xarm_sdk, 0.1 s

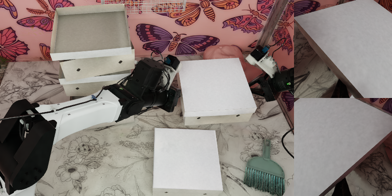R 407 -316 200, 32 64 -70, 78 -60 -18, 0. L 393 -101 185, 50 -68 -54, -67 -70 27, 0. Camera -117 1 803, 62 -1 -78, 0 -100 1
right.set_servo_cartesian([406.6, -315.9, 199.9, -165.4, -43.6, 42.3])
right.set_gripper_position(0)
left.set_servo_cartesian([392.6, -100.9, 184.7, 153.8, -53.1, -22.3])
left.set_gripper_position(0)

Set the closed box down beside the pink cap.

right.set_servo_cartesian([436.7, -334.0, 166.5, -163.5, -45.1, 38.0])
left.set_servo_cartesian([436.7, -144.2, 179.3, 145.4, -59.0, -17.0])
left.set_gripper_position(2)
